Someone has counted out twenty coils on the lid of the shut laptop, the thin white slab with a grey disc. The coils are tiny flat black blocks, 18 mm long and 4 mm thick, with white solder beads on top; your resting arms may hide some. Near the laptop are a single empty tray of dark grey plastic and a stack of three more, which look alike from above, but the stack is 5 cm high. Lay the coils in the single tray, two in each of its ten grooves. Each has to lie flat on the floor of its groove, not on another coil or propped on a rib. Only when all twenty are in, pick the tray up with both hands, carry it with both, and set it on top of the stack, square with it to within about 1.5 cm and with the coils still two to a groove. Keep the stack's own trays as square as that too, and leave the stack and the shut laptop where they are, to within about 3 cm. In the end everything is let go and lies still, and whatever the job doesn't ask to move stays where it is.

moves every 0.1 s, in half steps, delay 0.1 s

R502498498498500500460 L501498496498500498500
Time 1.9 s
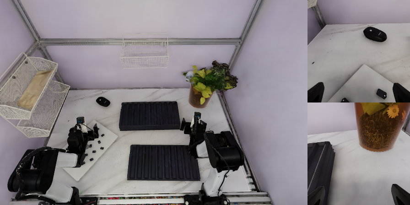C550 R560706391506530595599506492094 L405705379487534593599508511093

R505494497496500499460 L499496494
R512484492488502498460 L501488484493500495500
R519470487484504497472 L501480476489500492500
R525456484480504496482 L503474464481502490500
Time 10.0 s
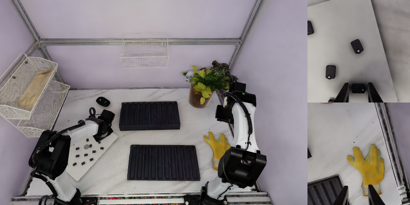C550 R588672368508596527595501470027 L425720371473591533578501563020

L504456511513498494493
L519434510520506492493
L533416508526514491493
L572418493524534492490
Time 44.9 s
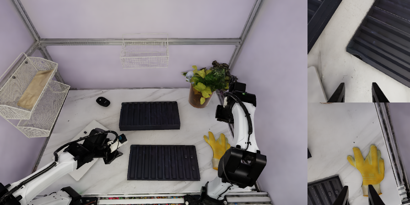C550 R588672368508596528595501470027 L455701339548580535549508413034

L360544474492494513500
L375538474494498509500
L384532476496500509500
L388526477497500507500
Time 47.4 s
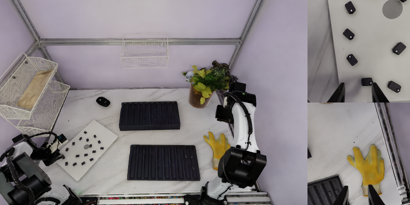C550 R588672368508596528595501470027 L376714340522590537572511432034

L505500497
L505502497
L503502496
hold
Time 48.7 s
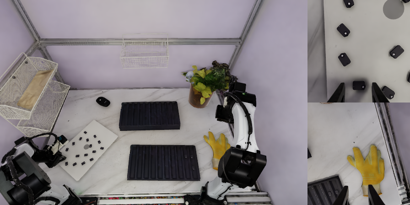C550 R588672368508596528595501470027 L378718338524590536579503439034

L500516498
L500516498
L501514496
L500508498
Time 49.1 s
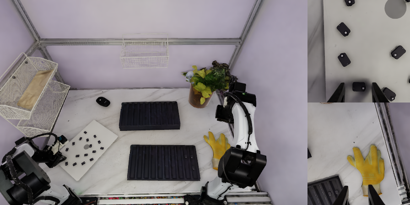C550 R588672368508596528595501470027 L378719338525590535580502440034

hold
hold
hold
hold
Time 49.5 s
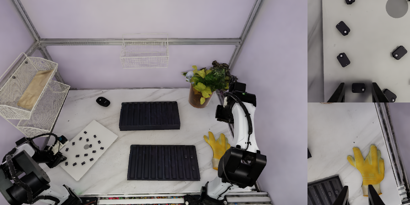C550 R588672368508596528595501470027 L378719338525590535580501440034

L500500498498500500475
L500500498500500500475
L495484503505500507488
L490466508512500512493
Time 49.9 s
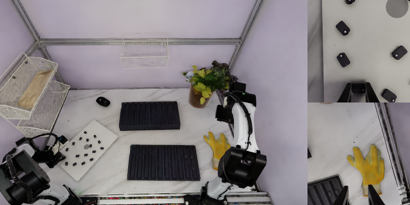C550 R588672368508596528595501470027 L378719338525590535580501440017

L500442508515502517493
L515426509519504520493
L563432500512512510490
L608446490506518501490
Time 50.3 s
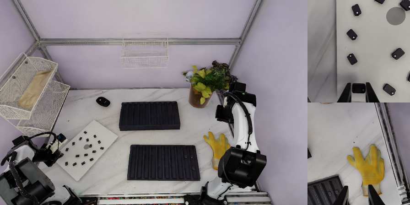C550 R588672368508596528595501470027 L378711340518589543579513440017

L644474480497522493490
L655490474496520491490
L647500477494516491490
L632504480496512491490
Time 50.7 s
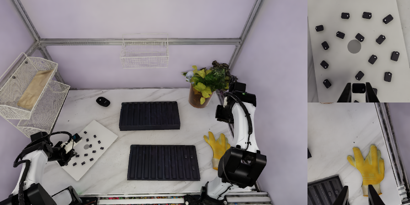C550 R588672368508596528595501470027 L402707338526588541568513428017

L614504489495508493490
L607502494499506494490
L601496503501504494490
L603492505503502494490
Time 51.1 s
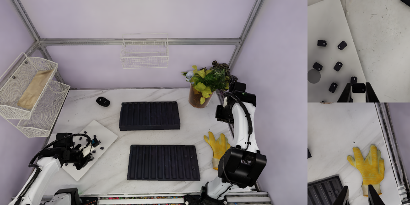C550 R588672368508596528595501470027 L424709333535588531558506418017

L606486510505502495490
L612486509505504495490
L624484511505506495490
L637478518507506495490
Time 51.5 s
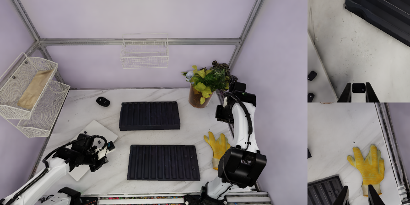C550 R588672368508596528595501470027 L442710329540589523548502412017

L658466526512508490490
L673458533517510485490
L679458532519510483490
L682460530520512481490
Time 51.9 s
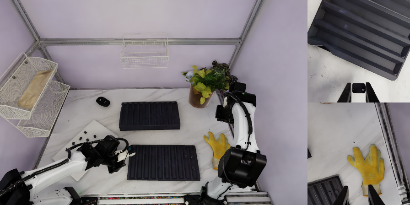C550 R588672368508596527595501470027 L466711326541590515536499407017

L682462526517514483490
L681464524516514483490
L676468519513516484490
L668472513513518486490
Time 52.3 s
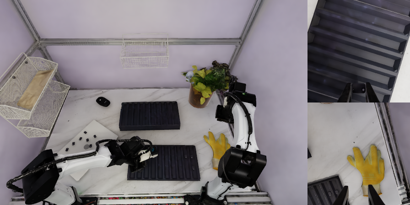C550 R588672368508596527595501470027 L493711327545588512525500403017

L661478508510518492490
L656482505509520494490
L645488499507520497490
L633496495506520501490
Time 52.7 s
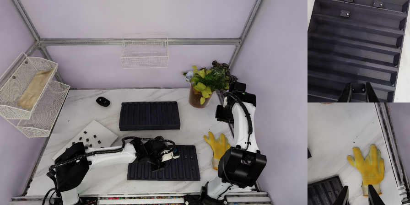C550 R588672368508596527595501470027 L518711327549587508514501401017

L618502492503520505490
L608506488503522505490
L582508487503518507490
L564508486501516506490
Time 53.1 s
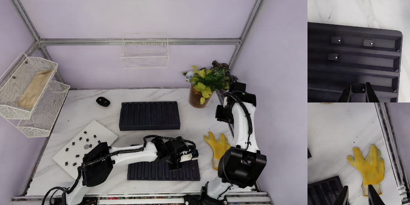C550 R588672368508596527595501470027 L538713327548587504505501400017

L539506487501512504490
L526502491502510502490
L516498493502508502490
L515492495504508499490
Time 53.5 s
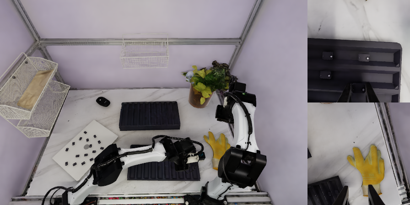C550 R588672368508596527595501470027 L544715326545589501501500400017

L515488495505506497490
L513488494505506497490
L515488495503506496490
L515488495503506494490
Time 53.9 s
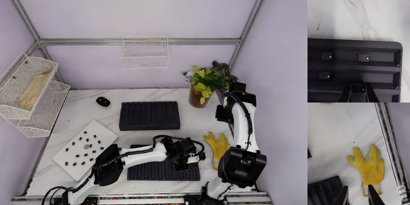C550 R588672368508596527595501470027 L544716325544590501501500400017

L515488497503504494490
L511494498
L508494500
L507494503
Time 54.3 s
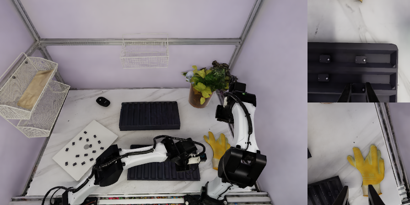C550 R588672368508596527595501470027 L545715324545589500498501400017

L507496505
L506496503
L504498503
hold
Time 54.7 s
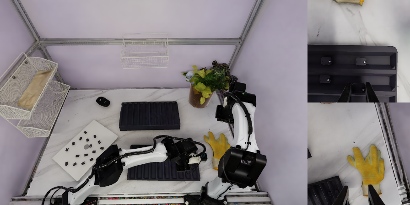C550 R588672368508596527595501470027 L546714325546589501498502400017

hold
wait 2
L500516502499500504490
L502530502499500508490
L500536502499500508490
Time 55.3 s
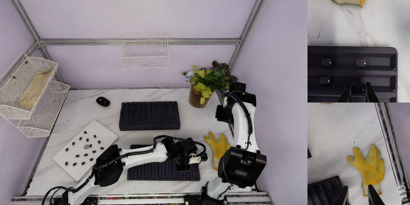C550 R588672368508596527595501470027 L546715325547589501498502400017

L492536499496500509490
L488522498499500508490
L490512498499500506490
L490508498
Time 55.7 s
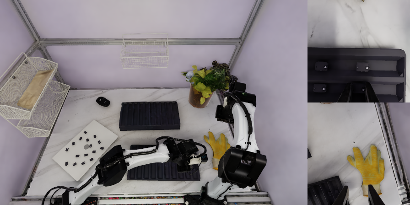C550 R588672368508596527595501470027 L547719325545589500498501400017

L490508498
L490506498
L490506498
L490506498
L492506499
L494504499
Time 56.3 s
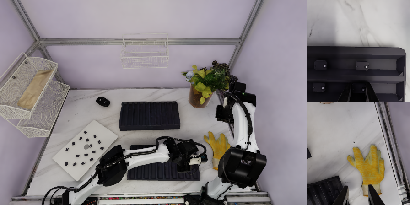C550 R588672368508596527595501470027 L546719325544590500498501400017

L496504501
hold
hold
hold
L500502502500500500514
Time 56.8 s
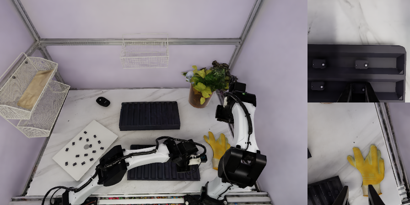C550 R588672368508596527595501470027 L546719325543590500498501400017

L498502500500500500511
L502472500501500494509
L506444503504500489500
L507418503505500485500
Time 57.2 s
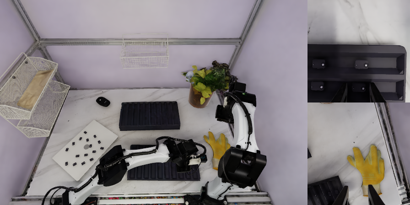C550 R588672368508596527595501470027 L546719325543590500498501400028

L509390504508500479500
L503378505508496477507
L495378507508494477507
L463394511506482481500
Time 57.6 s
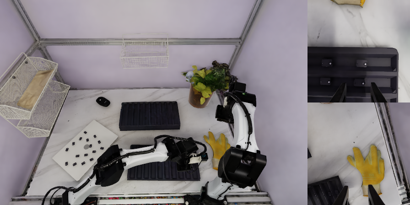C550 R588672368508596527595501470027 L546712325547588501498502400032

L440414515505472483500
L406430523503458486500
L391432538501448482500
L375434548501438482500
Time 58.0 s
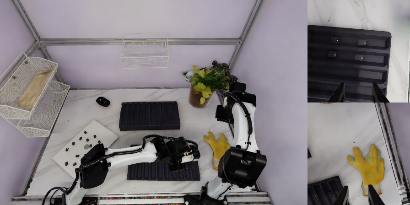C550 R588672368508596527595501470027 L533706324546588506509503400034

L368440552502430480500
L358452553499426484500
L350464549496424487500
L342476548493424493500
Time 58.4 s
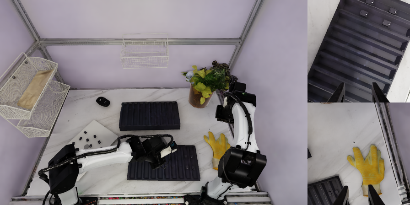C550 R588672368508596527595501470027 L508703330543588519540500408034

L337484545493424497500
L332494539489424502500
L323504534487426506500
L318512529486426510500
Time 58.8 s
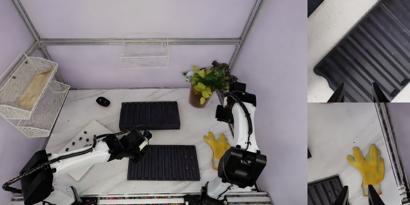C550 R588672368508596527595501470027 L482703337533590529571497430034

L314518524484428511500
L317522520484428509500
L317526518484430509500
L326528516487434506500
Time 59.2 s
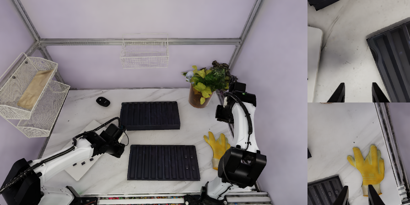C550 R588672368508596527595501470027 L452707343516594530593497463034

L336528516491438504500
L366524511494450501500
L393520508496462499500
L434514506500478500500
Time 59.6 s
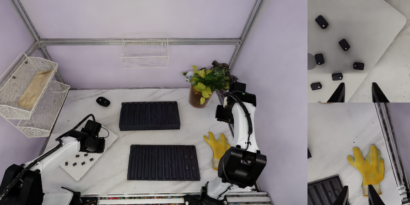C550 R588672368508596527595501470027 L425712346502597526600499498034

L460512505502488498500
L483510503
L494506501
hold
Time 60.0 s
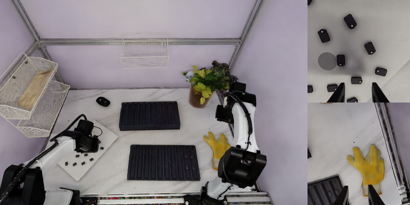C550 R588672368508596527595501470027 L419714347500597525600499506034

hold
hold
hold
hold
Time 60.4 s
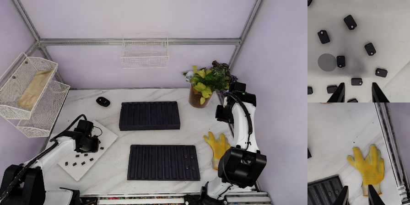C550 R588672368508596527595501470027 L418715347500597525600499506034

L500496500
L502494502
L502494502
L500494502
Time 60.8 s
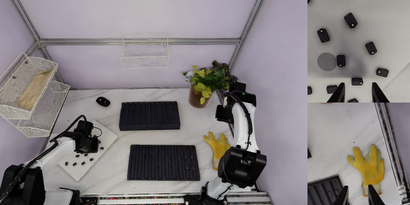C550 R588672368508596527595501470027 L418715347500597526600498506034

hold
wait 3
L499512496494498501500
L497524493487498502500
L498536489483498503500
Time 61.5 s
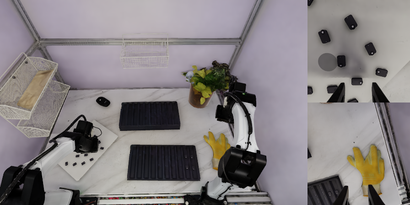C550 R588672368508596527595501470027 L418714347500596526600498506034

L497542485479498504500
L498534487483498503500
L498524491487498502500
L499510496494498501500
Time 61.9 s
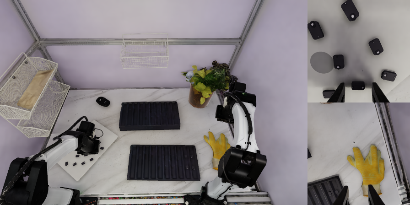C550 R588672368508596527595501470027 L418719345499598518600500506034

L500500500498498502500
hold
hold
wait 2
L500500500500498500475
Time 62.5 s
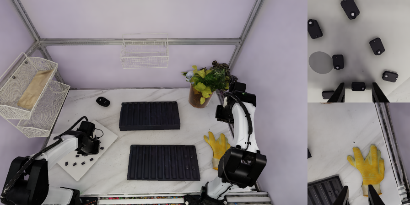C550 R588672368508596527595501470027 L418720345499598518600500507034

L500500500500500500475
L501482506506500499487
L502464513515500497493
L516448513521506496493
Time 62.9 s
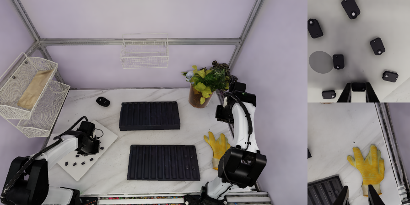C550 R588672368508596527595501470027 L418719345499598518600500507017

L530436514525510495493
L569444499519526495490
L602452487511540498490
L637464475504554499490
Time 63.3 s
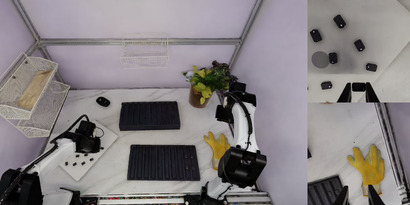C550 R588672368508596527595501470027 L425711346503596528600497498017

L650470471502558500490
L656478470504560501490
L656486470504562501490
L658490473508562500490
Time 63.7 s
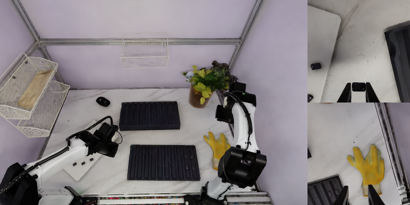C550 R588672368508596527595501470027 L451707341514595526593496463017

L663490478511564498490
L668492481513566496490
L674492486513568494490
L676496484514570492490
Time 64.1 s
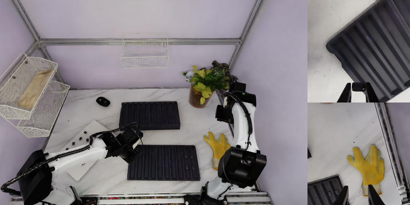C550 R588672368508596527595501470027 L476706335522595522575498434017

L679500481514572492490
L669506477511572496490
L662510474509570498490
L645514475506566501490
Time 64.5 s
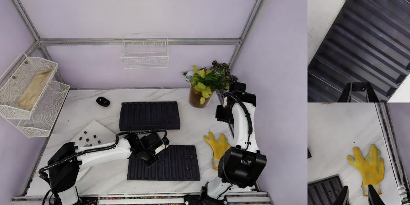C550 R588672368508596527595501470027 L504707332530594517547501412017

L630520470503564505490
L610526468500560508490
L596532467498556510490
L569536470498546510490
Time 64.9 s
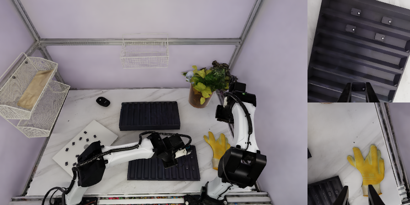C550 R588672368508596527595501470027 L527709329534593510520503402017

L550536473496538511490
L525532476496528509490
L516526481497522507490
L503520482497516506490
